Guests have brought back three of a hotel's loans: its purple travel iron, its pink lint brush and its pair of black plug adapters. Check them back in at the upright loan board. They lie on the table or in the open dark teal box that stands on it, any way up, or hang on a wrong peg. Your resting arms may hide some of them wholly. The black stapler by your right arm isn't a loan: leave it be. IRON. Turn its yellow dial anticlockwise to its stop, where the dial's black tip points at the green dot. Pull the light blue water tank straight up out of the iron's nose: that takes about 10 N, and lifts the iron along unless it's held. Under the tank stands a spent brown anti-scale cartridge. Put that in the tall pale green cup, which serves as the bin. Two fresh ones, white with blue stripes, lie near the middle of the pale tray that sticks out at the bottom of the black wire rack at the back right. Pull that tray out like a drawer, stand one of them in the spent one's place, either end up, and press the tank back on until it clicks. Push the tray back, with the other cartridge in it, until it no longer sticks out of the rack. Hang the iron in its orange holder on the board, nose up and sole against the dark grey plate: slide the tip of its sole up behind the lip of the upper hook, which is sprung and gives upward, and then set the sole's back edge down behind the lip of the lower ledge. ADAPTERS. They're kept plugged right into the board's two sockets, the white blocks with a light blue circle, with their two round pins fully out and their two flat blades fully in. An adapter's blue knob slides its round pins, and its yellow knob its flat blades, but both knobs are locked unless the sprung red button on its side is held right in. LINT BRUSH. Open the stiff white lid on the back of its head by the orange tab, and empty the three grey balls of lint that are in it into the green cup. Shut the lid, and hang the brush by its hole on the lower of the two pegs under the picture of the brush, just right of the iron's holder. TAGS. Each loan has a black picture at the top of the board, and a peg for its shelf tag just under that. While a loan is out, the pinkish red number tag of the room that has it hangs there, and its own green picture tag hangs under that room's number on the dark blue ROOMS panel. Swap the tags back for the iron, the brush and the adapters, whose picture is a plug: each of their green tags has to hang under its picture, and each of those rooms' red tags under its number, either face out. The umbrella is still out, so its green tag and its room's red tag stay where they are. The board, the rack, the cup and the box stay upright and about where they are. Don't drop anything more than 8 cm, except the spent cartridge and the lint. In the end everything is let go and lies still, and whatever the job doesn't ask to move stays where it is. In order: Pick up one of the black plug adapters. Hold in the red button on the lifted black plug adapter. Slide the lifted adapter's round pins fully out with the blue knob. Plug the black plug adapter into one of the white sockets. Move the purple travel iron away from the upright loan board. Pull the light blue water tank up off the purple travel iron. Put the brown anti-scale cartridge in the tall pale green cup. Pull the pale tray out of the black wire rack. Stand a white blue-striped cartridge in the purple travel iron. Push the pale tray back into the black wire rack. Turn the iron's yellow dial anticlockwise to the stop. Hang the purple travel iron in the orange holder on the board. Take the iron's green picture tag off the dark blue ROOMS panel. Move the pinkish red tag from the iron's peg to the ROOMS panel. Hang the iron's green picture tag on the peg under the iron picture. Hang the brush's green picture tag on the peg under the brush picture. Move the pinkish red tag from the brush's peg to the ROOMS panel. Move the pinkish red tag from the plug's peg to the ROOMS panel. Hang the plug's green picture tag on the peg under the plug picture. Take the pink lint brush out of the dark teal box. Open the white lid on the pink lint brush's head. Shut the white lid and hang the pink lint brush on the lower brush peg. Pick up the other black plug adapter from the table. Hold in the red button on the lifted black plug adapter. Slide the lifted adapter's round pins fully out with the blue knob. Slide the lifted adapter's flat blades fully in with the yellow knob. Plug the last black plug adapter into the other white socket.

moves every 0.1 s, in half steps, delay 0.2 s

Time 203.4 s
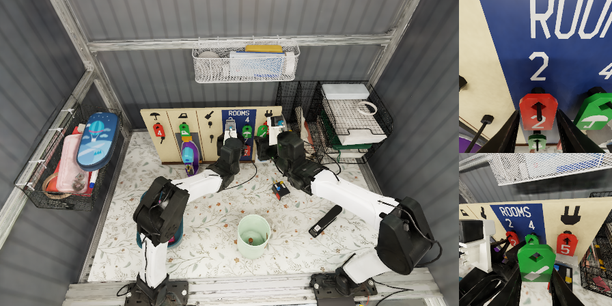C553 R527658387464529588593519532035 L501673407500517599600501500050

R503498500500502500490 L489488431499502498500
R505498503502504499490 L477480402499504496500
R497498505505514496490 L443464396499508490500
R487498509508522494490 L413454406501510486500
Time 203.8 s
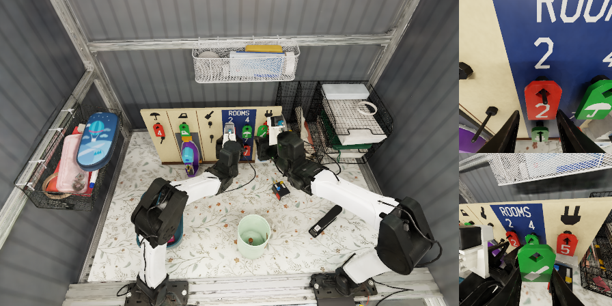C553 R527658387463529588593519532035 L498676400500520598600503499050

R446506507512534490490 L384462431500512484500
R410512503517540486490 L368476452497514484500
R382518500517544483490 L368492478494516484500
R381520499519548482490 L379504493491518487500
